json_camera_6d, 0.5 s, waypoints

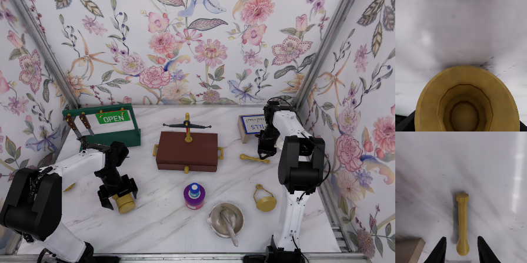R 271 92 974, -4 63 78, -21 75 -62, 37. L -273 257 859, 12 79 61, 86 -39 33, 83. Camera 865, 0 -64 -77
{"right": {"position": [0.271, 0.092, 0.974], "rotation": [0.977, 0.185, -0.103, -0.208, 0.754, -0.623], "gripper": 0.037}, "left": {"position": [-0.273, 0.257, 0.859], "rotation": [-0.491, -0.484, 0.725, 0.863, -0.386, 0.327], "gripper": 0.083}}

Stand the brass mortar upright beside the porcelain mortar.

{"right": {"position": [0.271, 0.092, 0.973], "rotation": [0.977, 0.184, -0.104, -0.208, 0.754, -0.623], "gripper": 0.036}, "left": {"position": [-0.270, 0.261, 0.863], "rotation": [-0.482, -0.493, 0.724, 0.867, -0.384, 0.316], "gripper": 0.084}}
